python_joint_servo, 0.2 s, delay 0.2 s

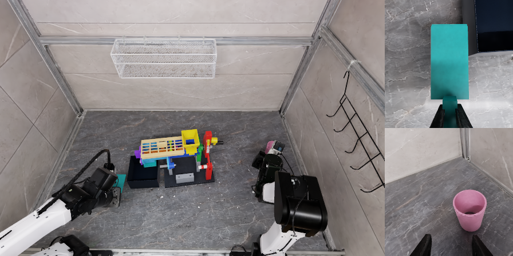R joints -10 96 23 54 7 15, 400 -396 94, 90 -28 -33, -36 -91 -20, 45. L joints -30 57 33 -43 -13 -27, 208 226 88, 44 -1 -90, 0 -100 1, 13. Camera -115 -77 873, 65 1 -76, 1 -100 0
right.servo_j([-0.173, 1.676, 0.407, 0.935, 0.125, 0.255])
right.gripper.move(0.045)
left.servo_j([-0.526, 0.988, 0.573, -0.751, -0.221, -0.472])
left.gripper.move(0.013)

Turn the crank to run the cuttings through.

right.servo_j([-0.160, 1.507, 0.485, 0.520, -0.141, 0.548])
right.gripper.move(0.044)
left.servo_j([-0.636, 1.058, 0.683, -0.823, -0.346, -0.694])
left.gripper.move(0.000)
